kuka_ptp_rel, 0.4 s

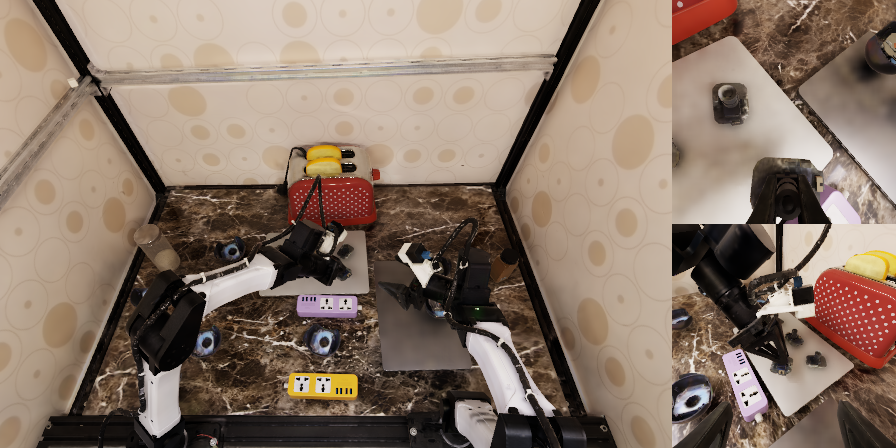R joints -5 60 30 0 -55 -26, 292 -194 195, 57 77 -27, 81 -59 2, 76. L joints -43 117 82 -14 13 -8, 375 -74 83, 32 -59 -74, -67 -69 26, 15. Camera -110 -72 903, 61 0 -79, -4 -100 -3

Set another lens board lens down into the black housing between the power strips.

R: PTP_REL {A1 8.54, A2 0.25, A3 -5.34, A4 17.61, A5 4.62, A6 7.55}
R: GRIP(75.0)
L: PTP_REL {A1 5.54, A2 -8.38, A3 -10.44, A4 8.59, A5 14.24, A6 -11.02}
L: GRIP(0.0)
